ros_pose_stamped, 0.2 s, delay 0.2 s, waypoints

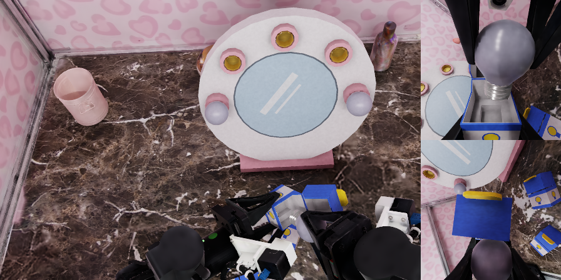R 199 -50 218, 61 58 -54, -48 -28 -83, 42. L 237 3 182, 62 -77 -14, -56 -31 -77, 46. Camera 4 1 856, 47 15 -87, 7 -99 -13
right_pose: {position: {x: 0.1990, y: -0.0500, z: 0.2177}, orientation: {x: -0.783, y: 0.397, z: -0.159, w: 0.452}}
right_gripper: {position: 0.0415}
left_pose: {position: {x: 0.2368, y: 0.0028, z: 0.1819}, orientation: {x: 0.476, y: -0.588, z: 0.654, w: 0.003}}
left_gripper: {position: 0.0463}

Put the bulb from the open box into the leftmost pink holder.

right_pose: {position: {x: 0.1862, y: -0.0626, z: 0.2769}, orientation: {x: -0.779, y: 0.406, z: -0.161, w: 0.449}}
right_gripper: {position: 0.0356}
left_pose: {position: {x: 0.2368, y: 0.0027, z: 0.1819}, orientation: {x: 0.475, y: -0.590, z: 0.653, w: -0.001}}
left_gripper: {position: 0.0441}
